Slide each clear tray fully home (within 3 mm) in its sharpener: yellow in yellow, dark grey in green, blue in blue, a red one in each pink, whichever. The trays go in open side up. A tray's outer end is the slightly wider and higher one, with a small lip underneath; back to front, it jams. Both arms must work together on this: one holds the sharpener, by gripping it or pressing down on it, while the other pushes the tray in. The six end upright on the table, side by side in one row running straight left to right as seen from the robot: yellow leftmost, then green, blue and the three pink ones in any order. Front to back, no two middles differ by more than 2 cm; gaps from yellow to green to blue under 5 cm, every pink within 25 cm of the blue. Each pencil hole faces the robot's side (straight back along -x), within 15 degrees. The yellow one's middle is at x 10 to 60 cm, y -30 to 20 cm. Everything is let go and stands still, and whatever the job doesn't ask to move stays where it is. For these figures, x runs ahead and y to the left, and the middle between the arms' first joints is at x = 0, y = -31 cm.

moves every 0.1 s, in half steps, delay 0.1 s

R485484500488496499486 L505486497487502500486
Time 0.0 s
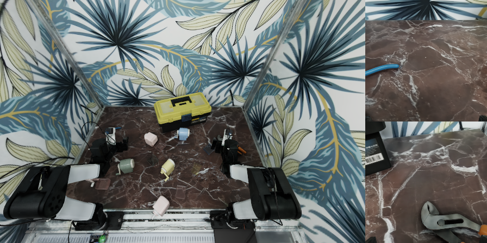C551 R559680358510544589599503487093 L405678361502540591600498498093

R471468498475490499486 L512474493477504501486
R454436486465484498492 L519446478463508504492
R440416470457480498500 L526434462455510505500
R432414447454476495500 L531432438448512506500
R434422428452474494500 L532438422446514507500
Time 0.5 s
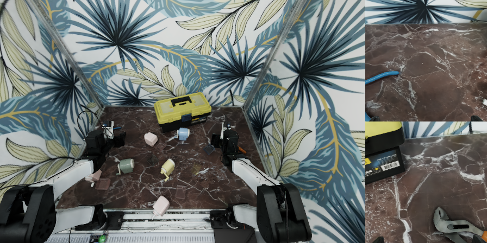C551 R553667359505553585600501494080 L407664360504548587600499496079

R436430408450472492500 L529444402446514507500
R438426398453470490500 L528442391450516508500
R440424386453468490500 L528444379450518508500
R444424379453466488500 L525446372449520510500
R448432374453464488500 L524450363447520509500
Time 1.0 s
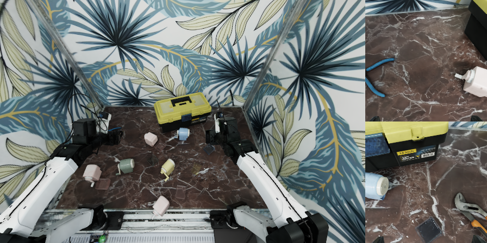C551 R539646348492569571599499513080 L413645347509566575599500488079

R453438371454462486500 L524454357447522511500
R456450374455462484500 L522458356447524511500
R458460381453462482500 L517460357447526511500
R461472392453462482500 L513466370449524512500
R464476402458464481500 L514474383449524512500
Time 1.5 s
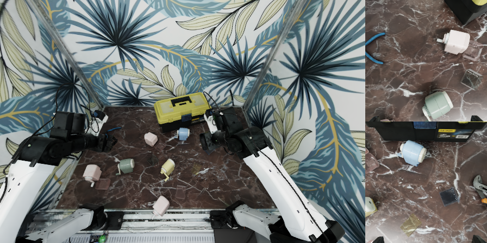C551 R526629329481583553593499536080 L417629327513581557597502475079

R465478423467468486500 L515482413460522509500
R461476442478472489500 L516480438471518506500
R478486462485482494500 L511490457480512503500
R493494475489490495500 L507498471485508502500
R504500480493496496500 L502506478489506501500
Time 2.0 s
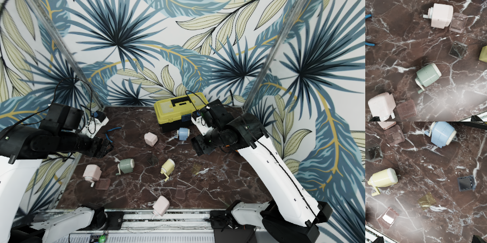C551 R518624320478590537585500552080 L420623317514589543594502466079

R504498487495496496500 L503504482492506500500
R501498490 L504500487494504500500
R500496492 L504500487494504500500
R498496493 L503500490
R497498495 L504500495
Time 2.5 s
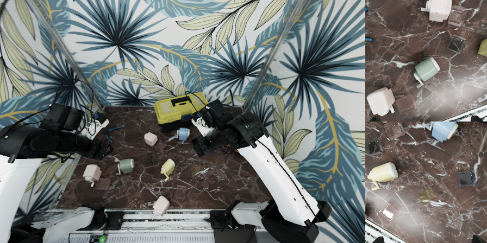C551 R519624319479591534585500553080 L420624315514591539593501464079

hold
hold
hold
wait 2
L509508511495490494500
L518516522491480489500
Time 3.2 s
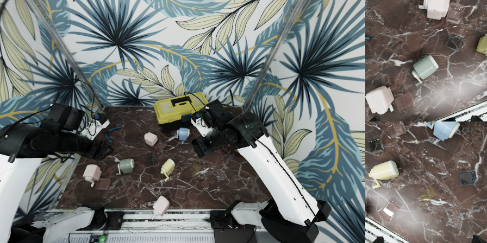C551 R518624318479592533584500554080 L421624315515591538593500463079

L529528536484468483500
L534534546481458480500
L538538549481456480500
L538542547480454482500
L539544543480456484500
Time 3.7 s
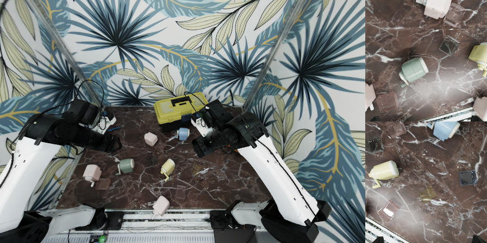C551 R518624318479592534584500554080 L426630320516594529597489480079

L539548539479456486500
L539554537479456487500
L540556535478454489500
L538562532478454491500
L537566530475454493500
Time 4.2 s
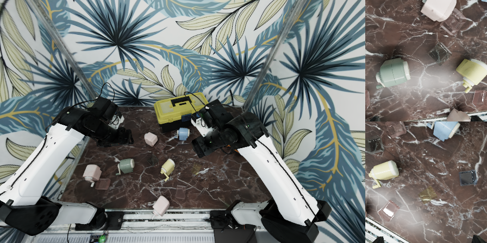C551 R518624318479592534584500554080 L434639327518596520598481504079

L536568527475454495500
L536570525475454495500
L536574521476454497500
L535576517475454499500
L536580513475454501500
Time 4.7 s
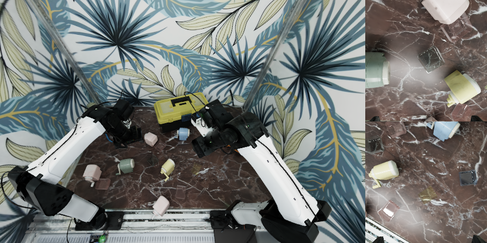C551 R518624318479592534584500554080 L442651333517598509593481531079

L534582512475454501500
L533588508476454503500
L530588505475454505500
L520566502482464505500
L513560498484470506500
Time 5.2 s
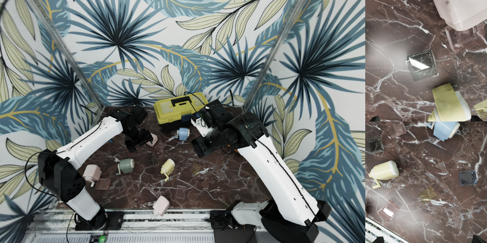C551 R518624318479592534584500554080 L450665335516599499583487553079

L507554496486474506500
L507556492486476506500
L505556489486478506500
L501550488486484506500
L498542487488488507500
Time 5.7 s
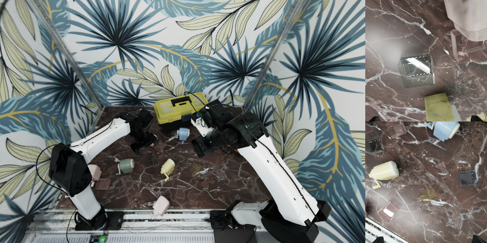C551 R518624318479592534584500554080 L453673336516599495576491564079

L496540486488490507500
L493538481489492509500
L491538481487492509500
L491538481487494509500
L489534482489494509500
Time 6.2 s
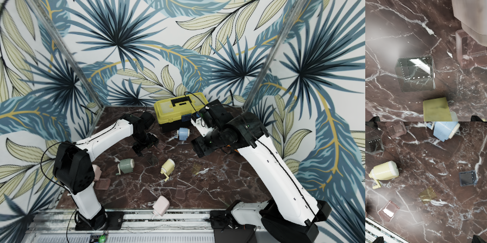C551 R518624318479592534584500554080 L454677336515599493574493567079

L489528482489494507500
L489522482491496508500
L490520485492496506500
L488520484492496506500
L488520484491496508500
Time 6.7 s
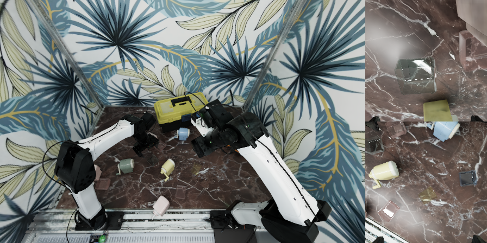C551 R518624318479592534584500554080 L454678335515599492574495567079

L489518486492496506500
L492510491494498505500
L493506494
L495500496
L497500497
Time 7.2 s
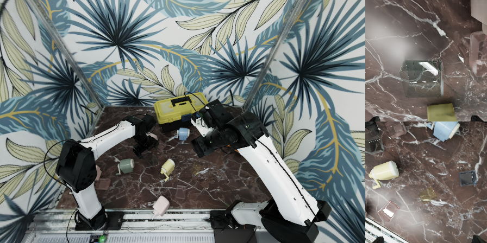C551 R518624318479592534584500554080 L454680334513599489573498568079

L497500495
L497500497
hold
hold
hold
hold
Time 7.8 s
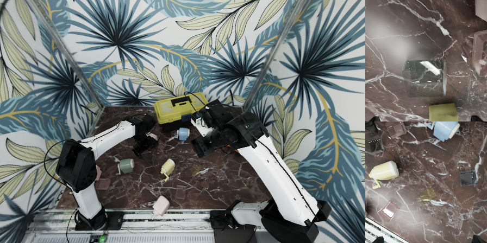C551 R518624318479592534584500554080 L453681333512598488573499568079

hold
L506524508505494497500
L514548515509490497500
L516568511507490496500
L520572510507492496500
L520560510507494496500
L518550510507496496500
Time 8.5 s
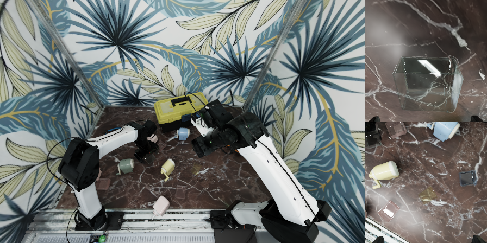C551 R518624318479592534584500554080 L453691331512598486570502571079

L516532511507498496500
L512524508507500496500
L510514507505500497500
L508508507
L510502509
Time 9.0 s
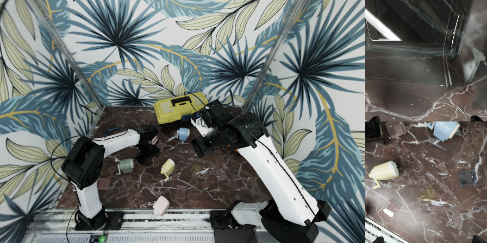C551 R518624318479592534584500554080 L454697330512598487569501572079

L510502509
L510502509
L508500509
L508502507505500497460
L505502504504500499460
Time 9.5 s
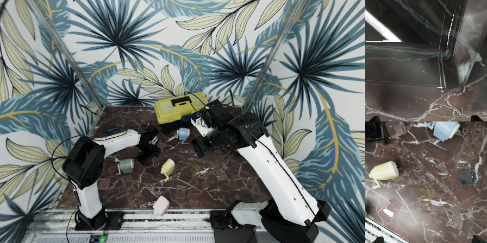C551 R518624318479592534584500554080 L454697331513598488569500572070

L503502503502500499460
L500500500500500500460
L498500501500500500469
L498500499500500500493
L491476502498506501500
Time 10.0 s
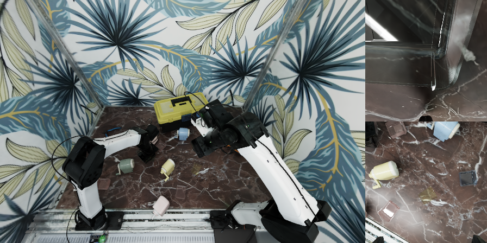C551 R518624318479592534584500554080 L455698331513598489569499572000

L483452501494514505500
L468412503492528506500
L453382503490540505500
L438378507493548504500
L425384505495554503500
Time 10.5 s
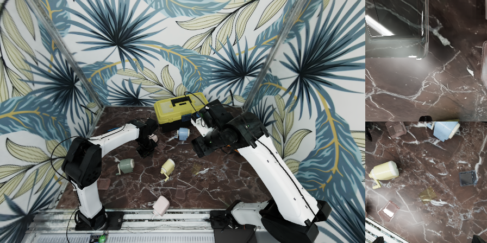C551 R518624318479592534584500554080 L453687334511598486577500564000

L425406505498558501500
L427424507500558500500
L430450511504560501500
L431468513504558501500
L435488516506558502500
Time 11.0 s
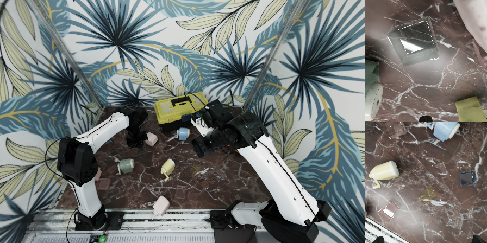C551 R518624318479592534584500554080 L442674339507598484592500538000

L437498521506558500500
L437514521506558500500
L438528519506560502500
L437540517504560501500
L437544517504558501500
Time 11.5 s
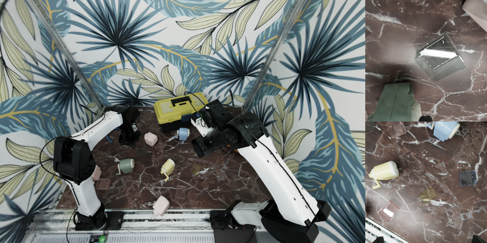C551 R518624318479592534584500554080 L430676341502599484600499508000

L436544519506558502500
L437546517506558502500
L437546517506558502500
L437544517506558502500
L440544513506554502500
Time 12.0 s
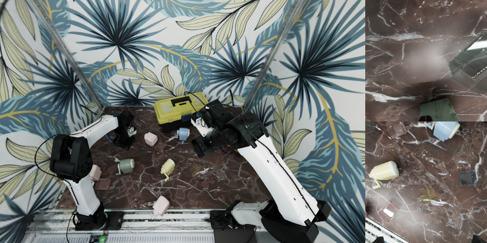C551 R518624318479592534584500554079 L419685342497599484597500476000

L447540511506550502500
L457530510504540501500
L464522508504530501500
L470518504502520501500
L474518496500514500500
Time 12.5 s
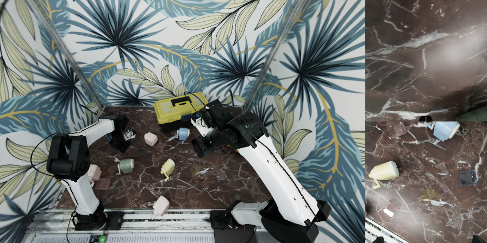C551 R518624318479592534584500554079 L410692342492599486589500455000

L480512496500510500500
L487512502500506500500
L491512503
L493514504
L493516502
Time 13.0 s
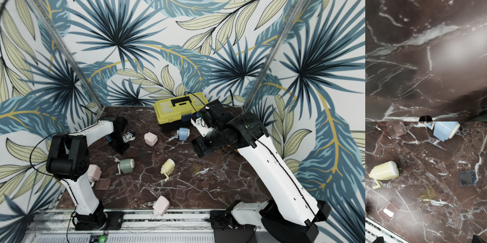C551 R518624318479592534584500554079 L409695341492599485587500451000

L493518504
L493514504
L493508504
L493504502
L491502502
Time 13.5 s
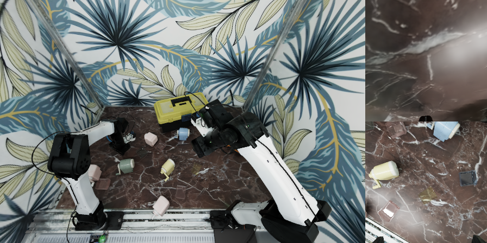C551 R518624318479592534584500554079 L409697341492599485587500451000

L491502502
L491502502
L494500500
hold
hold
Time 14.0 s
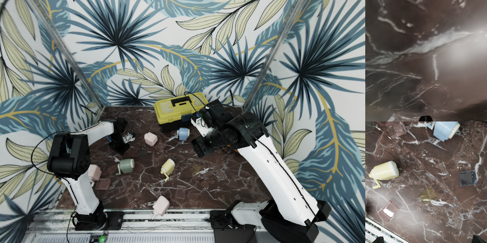C551 R518624318479592534584500554079 L408698341492599485587500451000

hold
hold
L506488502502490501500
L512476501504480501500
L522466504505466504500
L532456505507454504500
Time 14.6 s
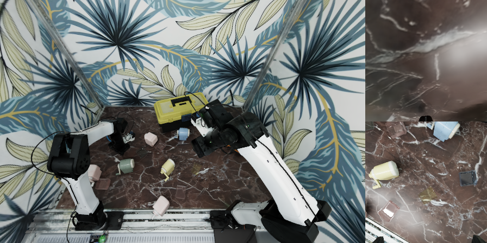C551 R518624318479592534584500554079 L408698341492599485589501454000

L538448511510450503500
L544446515512452501500
L542448513513452500500
L545448511513452500500
L545448509513452498500
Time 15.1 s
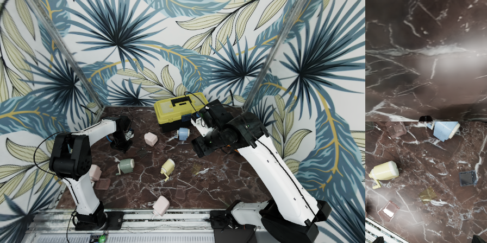C551 R518624318479592534584500554079 L412694342491599486597506478000

L547448512513452498500
L547450512514452496500
L547450510514452496500
L547452510514452496540
L548452508512452495540
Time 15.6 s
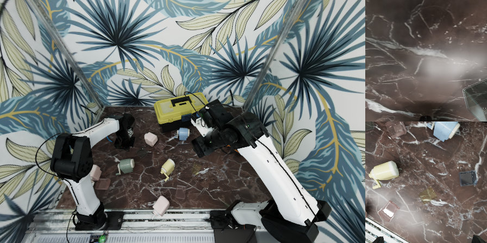C551 R518624318479592534584500554079 L419690344493599489600507504007

L547452510512452495540
L546452507512452495537
L546452505512452495530
L547452504512452495512
L547452504511452493500
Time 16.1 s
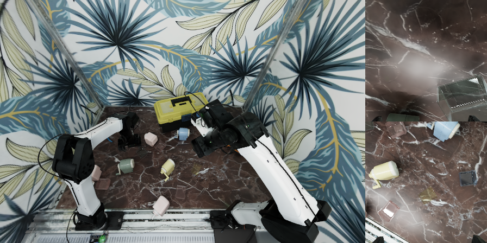C551 R518624318479592534584500554079 L425687345496600492595507530075

L544454505511454493500
L536458504511464493500
L532458503508470494500
L530458503508474494500
L532458503508474494500
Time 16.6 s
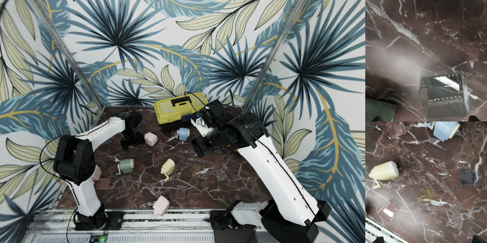C551 R518624318479592534584500554079 L431685345498600494587504550076

L530462503508478494500
L529462500508482494500
L529460500508486494500
L527460502508490494500
L522462504508494494500
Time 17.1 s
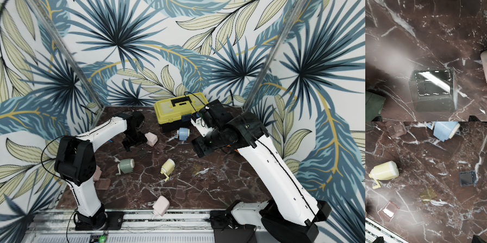C551 R518624318479592534584500554079 L434684345499600495581504559076

L518464503508496494500
L514464502506496493500
L514464502506496493500
L514464502508498494500
L512470501506498495500
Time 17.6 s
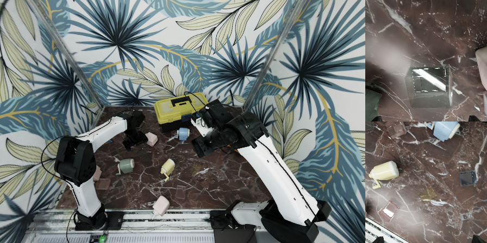C551 R518624318479592534584500554079 L435683345501600496580502560076

L508482500
L504496499
L499504498
L499506498
L500506500
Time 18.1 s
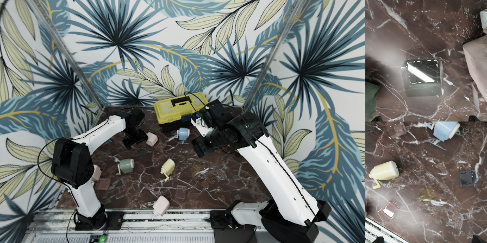C551 R518624318479592534584500554079 L437679345503600499579499561076

L500506500
L500506500
L500506500
L500506500
L500506500
L500506500
L500504500
L500506500
L500504500
L500504500
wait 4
L502524509504496499500
L506550516509492498500
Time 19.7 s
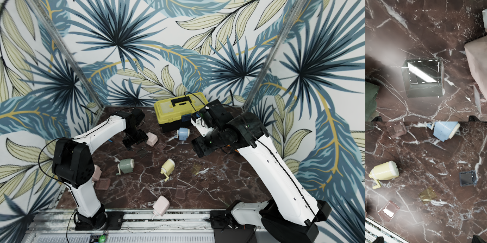C551 R518624318479592534584500554079 L437679345503600498579499561076

L503572511507490498500
L500582506504490499500
L499570504504492499500
L500556506504496499500
L498538506
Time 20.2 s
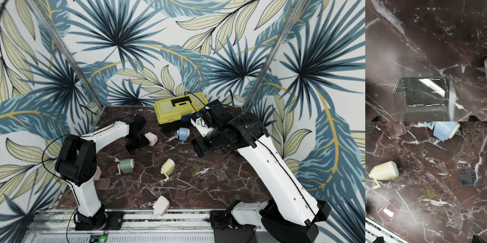C551 R518624318479592534584500554079 L437692344503600498577499564076

L499528504502498501500
L496518499
L496512499
L497508497
L495506496
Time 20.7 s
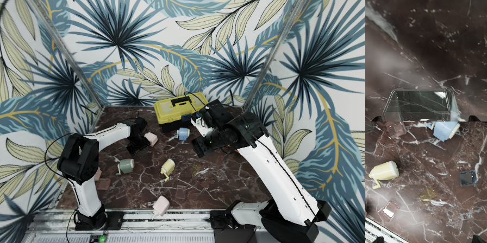C551 R518624318479592534584500554079 L437696345503600499577498564076

L495506496
L495506496
L496504499499498502460
L498502501501500502460
L498500501501500502460
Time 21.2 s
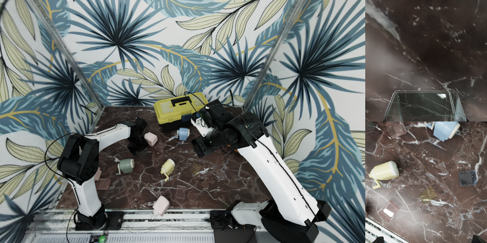C551 R518624318479592534584500554079 L437697344503600498576499565055

L498502501500500500460
L498502499500500500460
L498500499500500500460
L492492498499510502490
L487484496498518501490
L475472495498534501490
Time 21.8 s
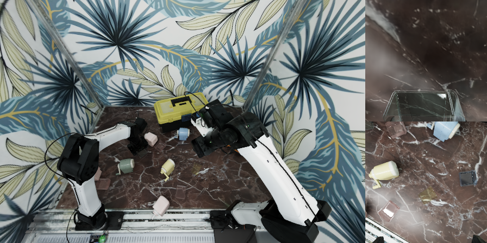C551 R518624318479592534584500554079 L436697345502600499577499564054

L466462494498548501490
L459454496498552501490
L460448501500552500490
L462446508505552497490
L466444511507552496490
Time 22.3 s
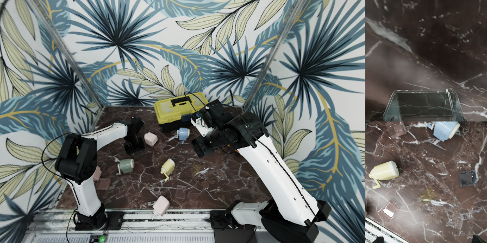C551 R518624318479592534584500554079 L431695343500600494590502543054

L466448511507552496490
L466454509507552498490
L466458509507550498490
L466460509507550498490
L465462506507550498490
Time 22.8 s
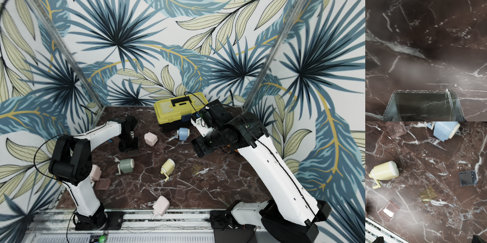C551 R518624318479592534584500554079 L424692343500600494599501516054

L465464506507550498490
L466468502507552498490
L466472500507552498490
L465478498507552498490
L467482499507550498490
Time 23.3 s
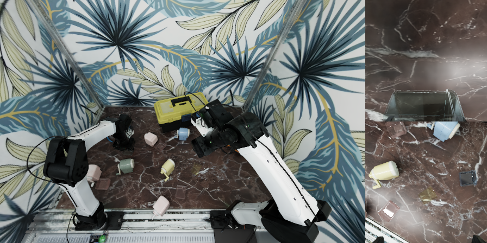C551 R518624318479592534584500554079 L417691344499600495599501489054

L468486503507550498490
L469490507509550497490
L471494508509548497490
L471498508511546497490
L482492511511534497490
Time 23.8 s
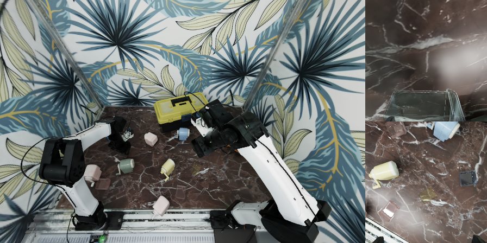C551 R518624318479592534584500554079 L411693342498600494593500463054

L485492508509524497490
L489490507509516497490
L489492503507512496490
L492494506507508496490
L497494512509506497490
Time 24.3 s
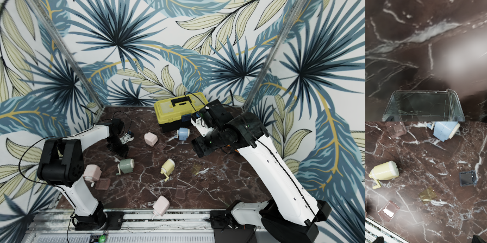C551 R518624318479592534584500554079 L408696340497600494588500452054

L500494515509504497490
L500498513509502497490
L500502513509502497490
L501502511507502496490
L502502509507502498490
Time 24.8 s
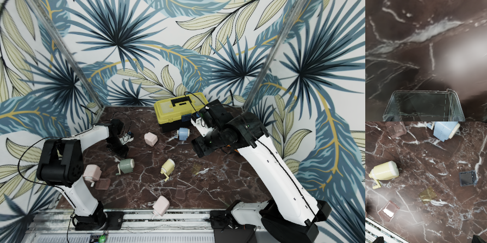C551 R518624318479592534584500554079 L408697340497600495587500451054

L502502509505502497490
L502502509505502497490
L502502509505502497490
L502502509505502497490
L502502509505502497490
L502502509505500497490
L502500509505500497518
L502500509505500497518
L503480505504490495517
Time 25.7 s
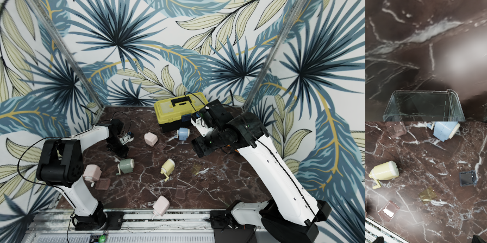C551 R518624318479592534584500554079 L408697341497600496587500450062

L504458499502478494500
L504440493500464494500
L507422490500452494500
L511416493505448491500
L511420491505448491500
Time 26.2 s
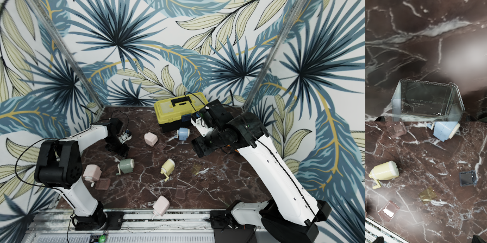C551 R518624318479592534584500554079 L407693340498600496593501464071

L512432487503448490500
L512438487501448490500
L512442487501448488500
L512442487503448488500
L510444486503448488500
